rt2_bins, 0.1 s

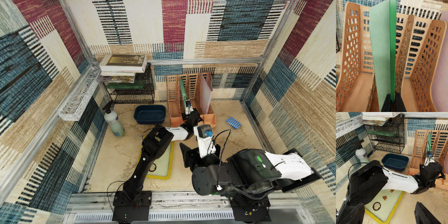R 92 26 435, 84 43 -33, 42 -90 -10, 64. L 514 -19 178, 99 9 -6, 10 -98 17, 4. Camera -160 91 882, 66 3 -75, 1 -100 -3

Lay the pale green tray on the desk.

0 128 128 128 128 128 128 73 128 128 135 130 130 128 255
